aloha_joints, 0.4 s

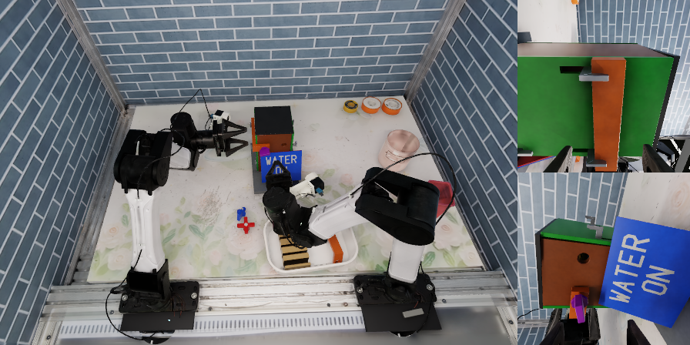R joints 64 106 40 49 62 94, 308 -21 138, 99 1 -14, -13 -18 -97, 49. L joints -7 130 68 64 80 -93, 435 81 146, 4 -100 0, 1 0 100, 59. Camera -179 35 836, 57 0 -82, -3 -100 -2
[-0.122, 2.261, 1.182, 1.123, 1.392, -1.624, 0.64, 1.119, 1.842, 0.700, 0.854, 1.084, 1.646, 0.53]

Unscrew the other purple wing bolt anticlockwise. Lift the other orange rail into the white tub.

[-0.122, 2.261, 1.182, 1.123, 1.392, -1.624, 0.64, 1.089, 2.061, 0.826, 1.234, 1.029, 1.572, 0.54]
